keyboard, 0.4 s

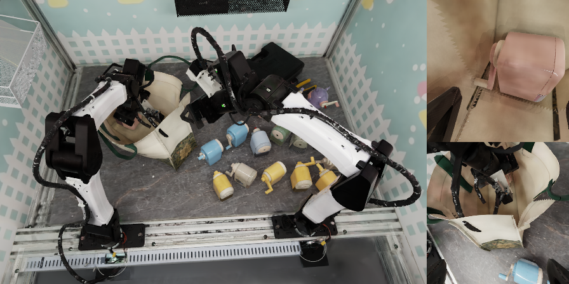R -43 580 430, -68 66 31, 60 25 76, 94. L -289 782 568, -24 91 32, -42 20 -89, 90. Camera 873, 0 87 49, 100 0 0

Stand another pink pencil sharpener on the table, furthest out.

L> x1
